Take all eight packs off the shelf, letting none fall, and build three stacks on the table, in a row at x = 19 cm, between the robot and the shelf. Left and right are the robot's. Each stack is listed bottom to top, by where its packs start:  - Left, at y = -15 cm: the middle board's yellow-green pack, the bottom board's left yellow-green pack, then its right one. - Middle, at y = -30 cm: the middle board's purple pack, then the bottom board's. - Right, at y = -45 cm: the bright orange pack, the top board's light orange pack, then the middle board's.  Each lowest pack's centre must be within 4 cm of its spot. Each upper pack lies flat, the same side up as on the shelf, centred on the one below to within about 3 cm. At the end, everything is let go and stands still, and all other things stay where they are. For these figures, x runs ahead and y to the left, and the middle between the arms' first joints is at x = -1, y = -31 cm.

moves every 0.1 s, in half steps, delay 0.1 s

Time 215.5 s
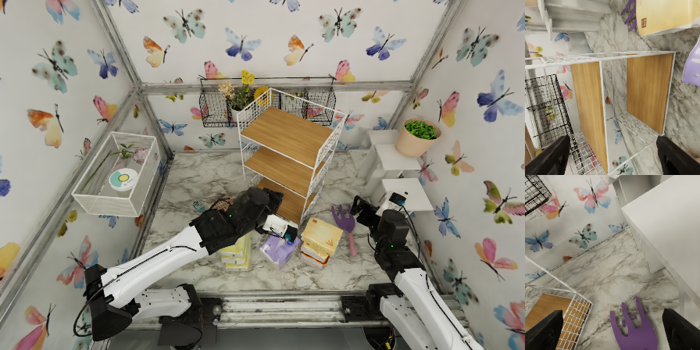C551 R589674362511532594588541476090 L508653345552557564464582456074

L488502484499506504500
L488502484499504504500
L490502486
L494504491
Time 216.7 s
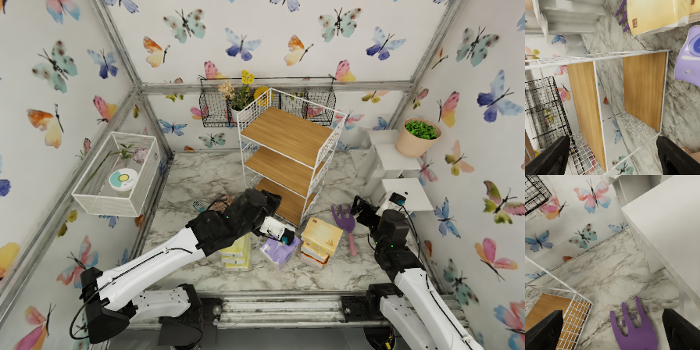C551 R589674362511532594588541476090 L506654343552558563461581456074

hold
hold
hold
hold
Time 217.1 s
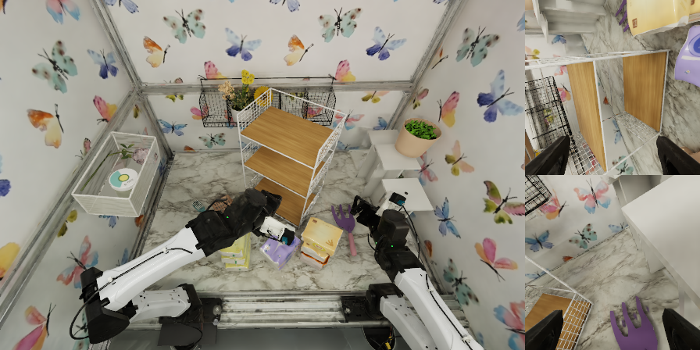C551 R589674362511532594588541476090 L506654343552558563461581456074

hold
hold
hold
hold
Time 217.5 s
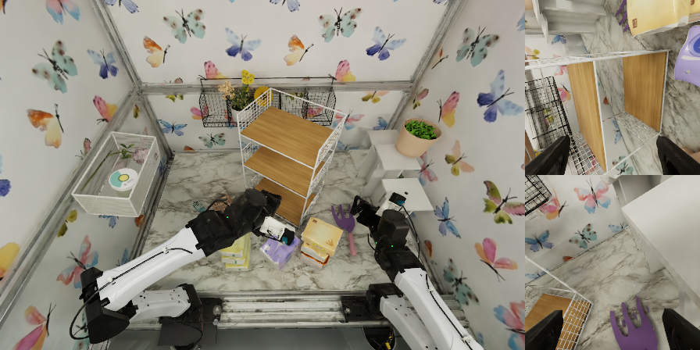C551 R589674362511532594588541476090 L506654343552558563461581456074

done
